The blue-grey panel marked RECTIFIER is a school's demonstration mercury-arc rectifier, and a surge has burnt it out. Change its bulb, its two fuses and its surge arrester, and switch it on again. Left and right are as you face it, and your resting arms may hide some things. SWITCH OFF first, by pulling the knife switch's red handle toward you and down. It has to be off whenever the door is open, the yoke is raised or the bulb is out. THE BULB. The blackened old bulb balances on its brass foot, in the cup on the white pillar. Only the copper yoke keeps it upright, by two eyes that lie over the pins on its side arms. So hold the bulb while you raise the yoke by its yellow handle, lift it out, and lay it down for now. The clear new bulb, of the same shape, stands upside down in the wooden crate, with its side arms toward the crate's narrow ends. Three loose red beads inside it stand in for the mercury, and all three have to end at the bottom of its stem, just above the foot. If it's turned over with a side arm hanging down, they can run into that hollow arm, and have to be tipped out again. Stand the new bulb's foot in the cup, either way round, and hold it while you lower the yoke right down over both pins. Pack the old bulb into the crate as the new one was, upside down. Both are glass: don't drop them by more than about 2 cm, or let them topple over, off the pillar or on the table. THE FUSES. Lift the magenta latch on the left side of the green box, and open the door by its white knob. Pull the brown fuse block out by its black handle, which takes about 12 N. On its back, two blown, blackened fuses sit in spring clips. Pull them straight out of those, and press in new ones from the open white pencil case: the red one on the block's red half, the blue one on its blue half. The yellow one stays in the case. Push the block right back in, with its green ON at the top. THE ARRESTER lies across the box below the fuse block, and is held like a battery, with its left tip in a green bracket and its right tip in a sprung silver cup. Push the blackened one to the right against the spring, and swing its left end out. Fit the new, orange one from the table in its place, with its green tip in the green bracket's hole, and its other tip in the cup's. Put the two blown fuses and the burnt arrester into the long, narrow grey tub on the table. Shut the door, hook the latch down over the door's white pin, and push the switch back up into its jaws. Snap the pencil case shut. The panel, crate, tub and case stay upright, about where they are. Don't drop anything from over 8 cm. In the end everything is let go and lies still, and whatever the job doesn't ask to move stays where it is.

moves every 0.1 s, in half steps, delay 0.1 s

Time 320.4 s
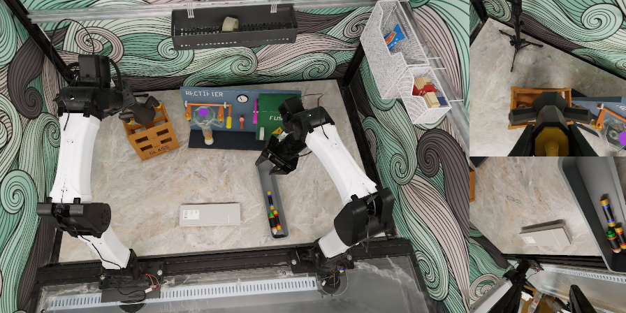C563 R518697339449585487580541456045 L415669386496577564589474537034

L500492502
L500494502
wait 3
L500506502
L500512504498500502490
L502518506496500504490
L501522508494500504490
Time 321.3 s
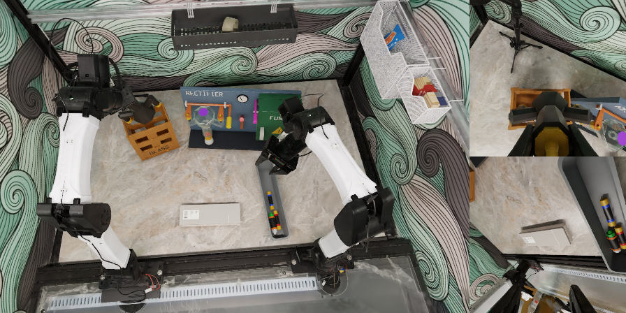C563 R518697339449585487580541456045 L415668386496576565589474537034

L503528508494500506490
L503528508492500505490
L502524506494500506490
L502526506492500503490
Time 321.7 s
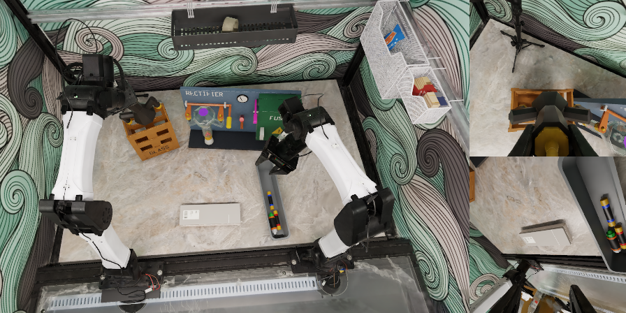C563 R518697339449585487580541456045 L415671387494578563590477537034

L502526504492500503490
L502524504492500503490
L502522502492502505490
L502522502492502505490
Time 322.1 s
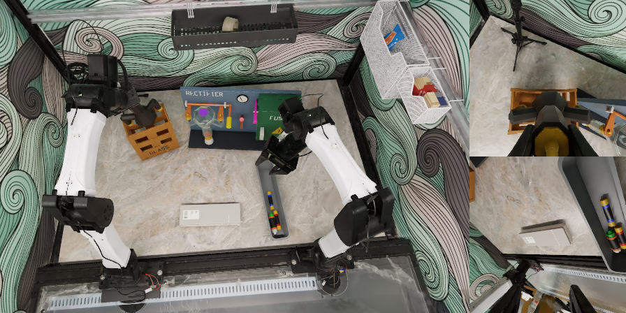C563 R518697339449585487580541456045 L415674388493579560590479538034

L500520500494500506490
L500520500494500504490
L498520498494500504490
L498524500492500505490
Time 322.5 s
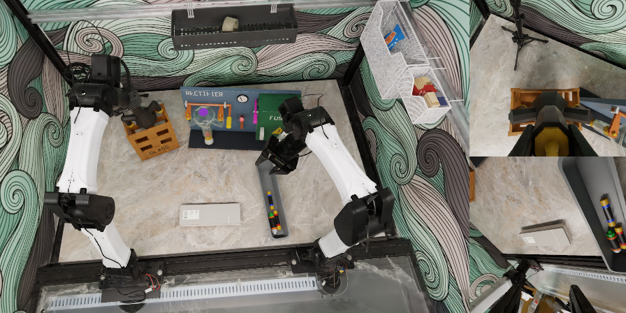C563 R518697339449585487580541456045 L416675389491580559591482538034

L498530500490500505490
L498534502490500505490
L498532502490500505490
L500530500492500505490
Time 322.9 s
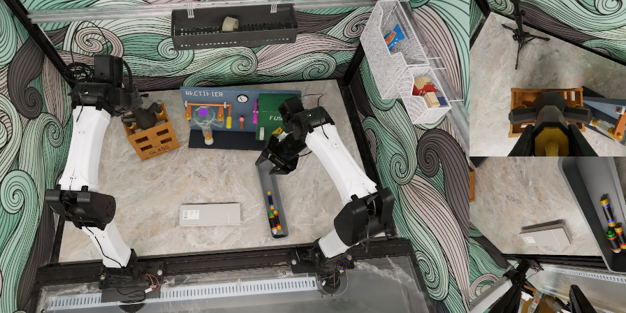C563 R518697339449585487580541456045 L416678389490582557591484538034

L502530502492500505490
L502532502490500505490
L502536502490500505490
L504536502490498505490
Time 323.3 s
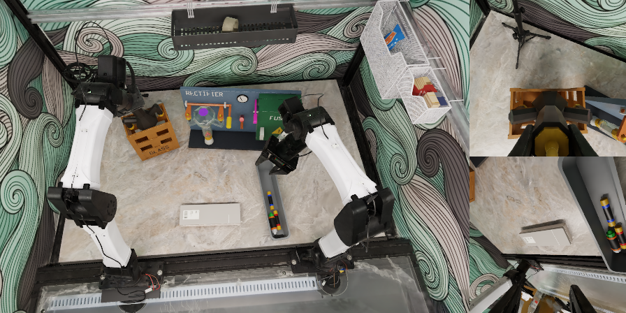C563 R518697339449585487580541456045 L416680390489583555592487538034

L502526500492498505490
L500518498494498504490
L498516498494498502490
L496512496
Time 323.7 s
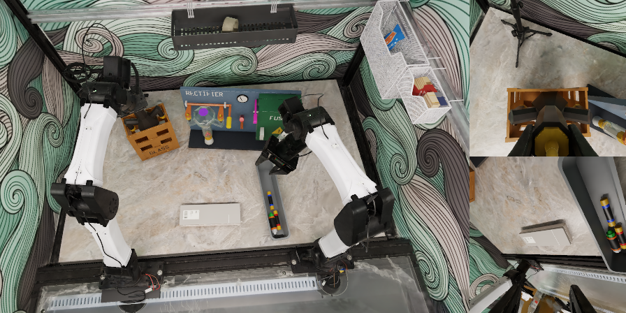C563 R518697339449585487580541456045 L417683391488584554592489538034

L496510496
L496510496
L496510496
L496506496
L498502496
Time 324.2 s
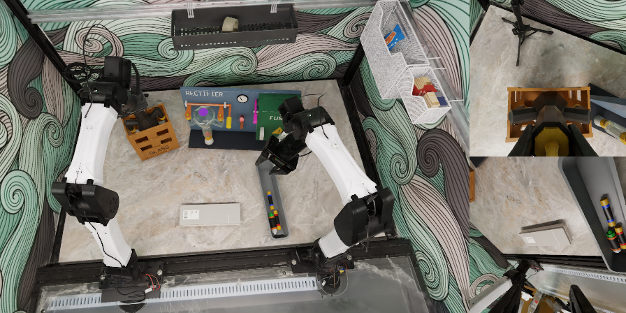C563 R518697339449585487580541456045 L417684390488584552592490538034

L498502498
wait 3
L502508502498500502490
L504516504498500504490
L506524504496500506490
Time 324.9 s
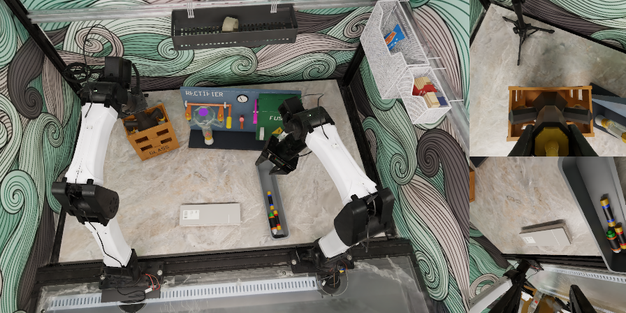C563 R518697339449585487580541456045 L416684390487585552592491538034

L508530507494500506490
L507536509493500508490
L507540509491500507490
L507540509491500507490
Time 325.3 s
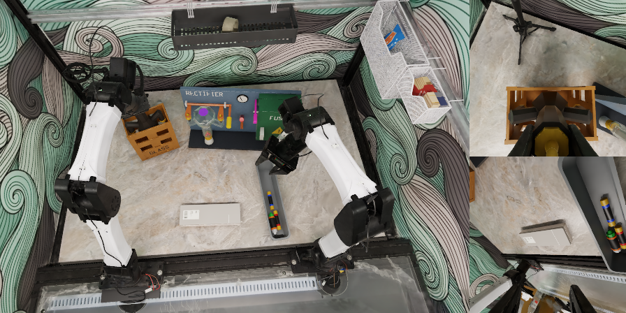C563 R518697339449585487580541456045 L417687391485586549592494538034

L507540509494500506490
L506540506494498506490
L506542506496498504490
L501544508496500504490
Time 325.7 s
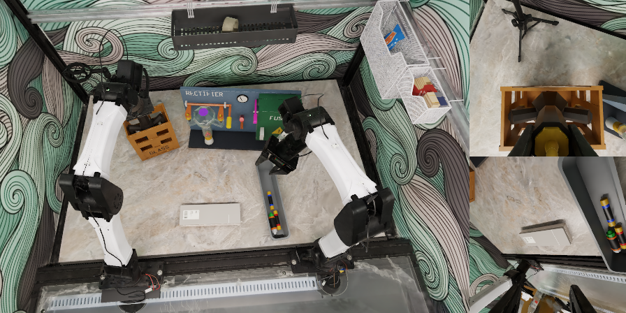C563 R518697339449585487580541456045 L418692391482587546592498538034

L499546508496500502490
L497546508
L499546508496500500490
L500544506
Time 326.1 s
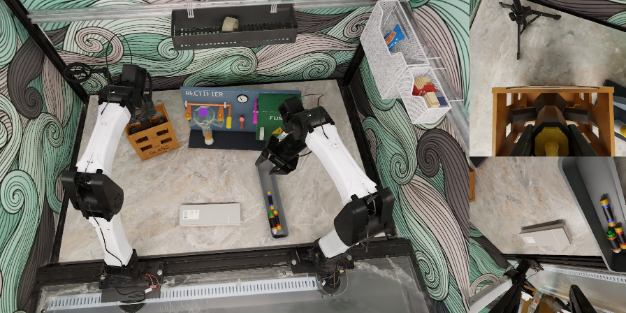C563 R518697339449585487580541456045 L418698392481588544592500539034

L502542506
L502542504
L502540504
L502526504
